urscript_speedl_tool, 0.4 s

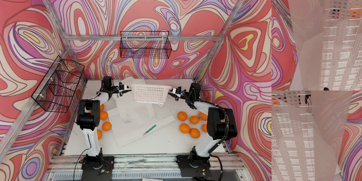R 233 674 544, -92 11 38, 27 -54 80, 16. L -37 676 570, 99 9 13, 7 54 -84, 16. Camera 881, 0 77 63, 100 0 0

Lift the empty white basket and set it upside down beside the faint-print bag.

speedl(in_tool([-0.002, -0.019, -0.029, 0.02, -0.02, 1.10]), a=5) # right
rq_move(228) # right
speedl(in_tool([0.015, 0.030, 0.020, 0.05, -0.04, -1.07]), a=5) # left
rq_move(234) # left
